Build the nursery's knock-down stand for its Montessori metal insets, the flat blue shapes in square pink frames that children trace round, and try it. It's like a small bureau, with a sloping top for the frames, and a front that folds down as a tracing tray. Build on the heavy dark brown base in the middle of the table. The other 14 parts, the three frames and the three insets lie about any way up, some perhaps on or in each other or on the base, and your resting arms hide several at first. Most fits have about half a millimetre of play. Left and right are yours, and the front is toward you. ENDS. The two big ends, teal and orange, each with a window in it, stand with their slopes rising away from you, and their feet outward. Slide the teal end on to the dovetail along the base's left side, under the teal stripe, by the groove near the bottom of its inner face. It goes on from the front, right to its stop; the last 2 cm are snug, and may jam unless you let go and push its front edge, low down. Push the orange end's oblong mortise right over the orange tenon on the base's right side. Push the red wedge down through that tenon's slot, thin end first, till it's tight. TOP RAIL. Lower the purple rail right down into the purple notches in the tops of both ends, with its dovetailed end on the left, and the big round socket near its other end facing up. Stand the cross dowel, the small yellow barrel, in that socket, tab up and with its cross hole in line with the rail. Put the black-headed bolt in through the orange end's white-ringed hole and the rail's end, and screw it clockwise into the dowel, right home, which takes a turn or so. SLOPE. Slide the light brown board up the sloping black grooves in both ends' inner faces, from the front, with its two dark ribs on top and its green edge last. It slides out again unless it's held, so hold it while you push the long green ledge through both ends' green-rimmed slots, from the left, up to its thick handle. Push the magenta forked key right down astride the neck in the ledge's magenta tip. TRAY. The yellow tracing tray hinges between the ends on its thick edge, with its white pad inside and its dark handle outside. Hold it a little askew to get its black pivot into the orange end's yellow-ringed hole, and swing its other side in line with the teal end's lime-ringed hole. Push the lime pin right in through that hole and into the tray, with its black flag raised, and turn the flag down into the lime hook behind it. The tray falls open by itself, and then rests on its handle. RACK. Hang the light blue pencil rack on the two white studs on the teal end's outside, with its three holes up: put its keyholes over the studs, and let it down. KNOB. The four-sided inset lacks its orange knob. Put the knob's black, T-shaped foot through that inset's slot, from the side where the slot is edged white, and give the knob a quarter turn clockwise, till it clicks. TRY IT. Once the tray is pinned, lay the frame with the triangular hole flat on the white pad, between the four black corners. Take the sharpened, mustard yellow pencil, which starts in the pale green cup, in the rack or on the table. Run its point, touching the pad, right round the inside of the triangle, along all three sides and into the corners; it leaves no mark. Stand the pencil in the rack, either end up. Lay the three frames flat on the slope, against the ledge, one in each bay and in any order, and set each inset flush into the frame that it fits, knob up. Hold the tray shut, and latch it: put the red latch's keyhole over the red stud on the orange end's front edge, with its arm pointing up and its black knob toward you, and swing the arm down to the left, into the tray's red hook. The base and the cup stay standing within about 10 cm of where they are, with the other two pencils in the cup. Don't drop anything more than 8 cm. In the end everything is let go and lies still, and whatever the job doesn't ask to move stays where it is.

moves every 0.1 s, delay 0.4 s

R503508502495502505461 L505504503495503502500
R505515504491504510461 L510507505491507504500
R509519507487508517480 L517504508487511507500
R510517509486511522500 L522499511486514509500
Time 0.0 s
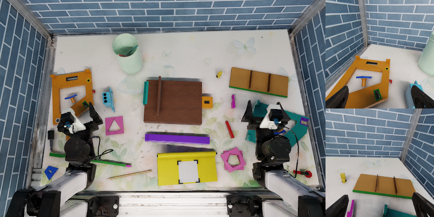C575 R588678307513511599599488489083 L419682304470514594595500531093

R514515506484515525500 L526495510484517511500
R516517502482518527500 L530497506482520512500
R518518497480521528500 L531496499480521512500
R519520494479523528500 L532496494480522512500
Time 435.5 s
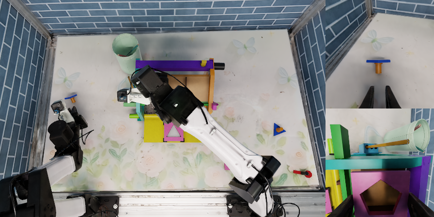C575 R489663313474583549500449586076 L404701308472546584595501531017

hold
hold
hold
hold
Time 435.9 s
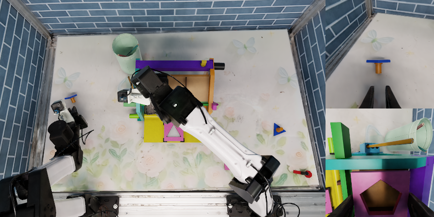C575 R489664313475584549500450586076 L404701308472546584595501531017

hold
R501500502
R502502503
R502504504
R501505505
R501504505
R501505505
R501507506
R501508506
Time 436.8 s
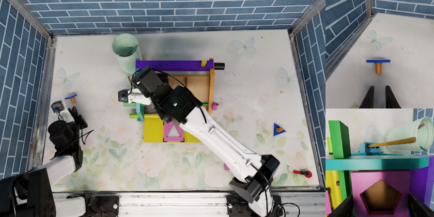C575 R489665313474584548500450587076 L404701308472546584595501531017

R501508506
R501509505
R501509505
R501508504
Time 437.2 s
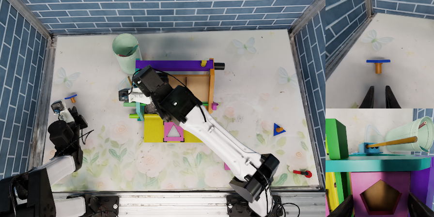C575 R489666314474583549500449586076 L404701308472546584595501531017

R501506503
R501506503
R501506502
R501506502
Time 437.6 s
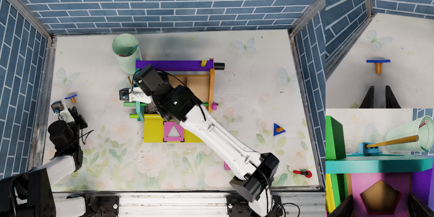C575 R489667315474583549500449586076 L404701308472546584595501531017

R501505502
R501505502
R501505502
R501505502
R501505501
R500504501
R500504501
R500504500
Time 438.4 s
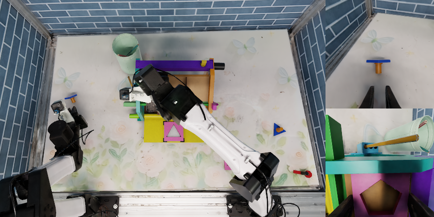C575 R489667316473583549500449586076 L404701308472546584595501531017

R500504500
R500504500
R500504500
R500504500
R500500500
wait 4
R500500500501500500514
R500500500501500501512
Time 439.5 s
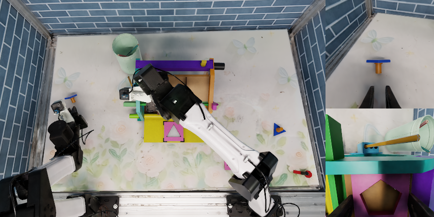C575 R489667316474583549500450586076 L404701308472546584595501531017

R500500500501500501511
hold
hold
hold
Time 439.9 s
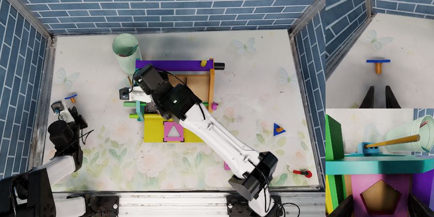C575 R489667316474583549500449586087 L404701308472546584595501531017

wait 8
R502484487500499501500 L498503505501499499521
R503468475499499502500 L496507509501499499521
R520467463494497501500 L496508511501499500512
R537465454490495500500 L495501514504500500500
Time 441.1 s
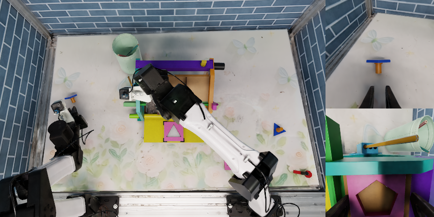C575 R489667316473583549500449586087 L404701308472546584595501531017

R549467444487493501500 L495493516506500501500
R555477435482491501500 L495491516506500501500
R561487441482492500500 L497491514505500501500
R563492445481492499500 L497492512505500501500
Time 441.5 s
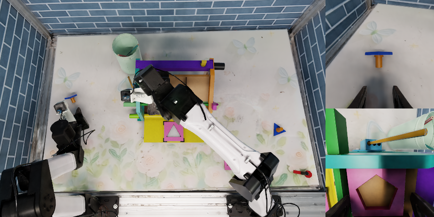C575 R495664310475586544498454589087 L403708308473551582595501531039

R567493447482492499500 L498492510505500501500
R568491446482492500500 L498491509504500501500
R567495447484493501500 L498490509504500501500
R564499449486494502500 L498489509504500501500
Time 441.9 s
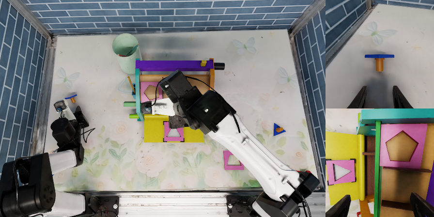C575 R512663297476593529494469595087 L403708310472550582595501531039

R559511455489495503500 L498490508504500501500
R554520461491496504500 L499491507504500501500
R547529468494497505500 L500494504
R542535475497497505500 L500496502
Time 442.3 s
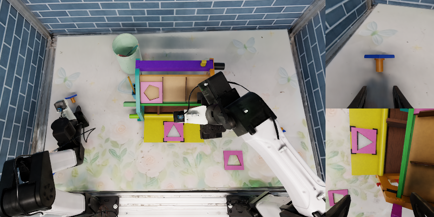C575 R539665285479597511493487599087 L403708311472549583595501531039

R536537478500497506500 L500498501
R532538479503498506500
R527536478504498505500
R522535477504499505500
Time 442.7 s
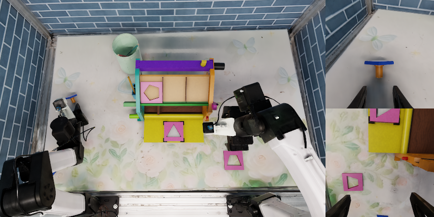C575 R556677276479598501496498600087 L402706312472546584595501531039

R515528480505499505500
R510523482504499505500
R503514488504498505500
R498510492504498504500
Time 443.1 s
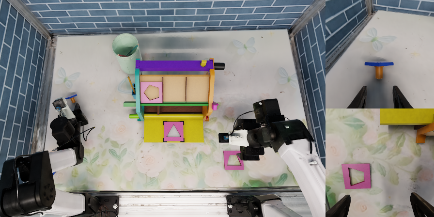C575 R570694268478598500500501600087 L402706312472546584595501531039

R494506494503498504500
R492504495503498504500
R491502495502498504500
R491501494501498503500
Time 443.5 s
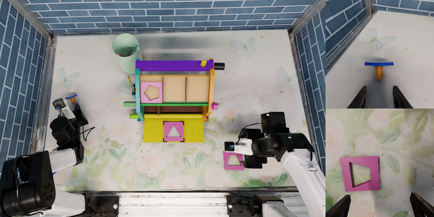C575 R573701264477597501502500600087 L402706312472546584595501531039

R491499493500498503500
R493497493500499503500
R493497492499499503500
R493497491499499503500
